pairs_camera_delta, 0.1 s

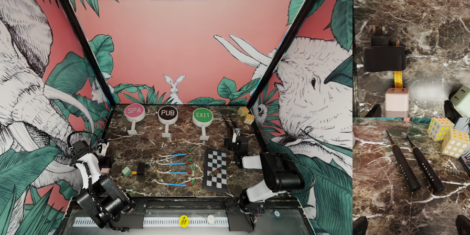R 387 143 952, 22 -36 91, 97 2 -23, 97. L -395 249 809, -3 31 95, 100 3 2, 67. Camera 892, 1 -64 -77

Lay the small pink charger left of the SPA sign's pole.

L: position x=-6 y=+21 z=-16 rotation rx=-6.5 ry=+2.5 rz=+1.0 grip=-1
